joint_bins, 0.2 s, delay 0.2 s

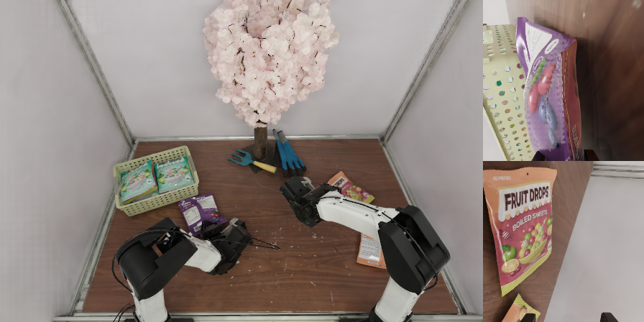R joints 35 102 66 -43 64 -14, 368 -236 132, 58 -69 -43, 30 -32 90, 44. L joints -47 103 33 9 -63 35, 311 195 29, 79 45 -41, -39 -15 -91, 25. Camera -112 52 882, 64 2 -76, 0 -100 -2

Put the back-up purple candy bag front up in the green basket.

128 128 128 128 128 128 122 128 121 130 119 128 128 0
